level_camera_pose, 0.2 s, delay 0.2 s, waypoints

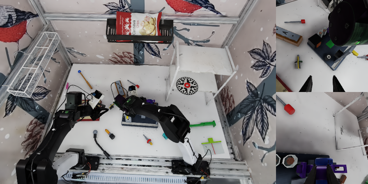R 36 828 471, 46 57 68, 81 -58 -6, 18. L -186 761 379, 70 58 42, 62 -20 -76, 31. Camera 932, 0 84 54, 100 0 0
R509707368546557568581442494018 L453690345570558542562480424031

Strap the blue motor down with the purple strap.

R512705368535563569590457493000 L454690345570558542562480424031
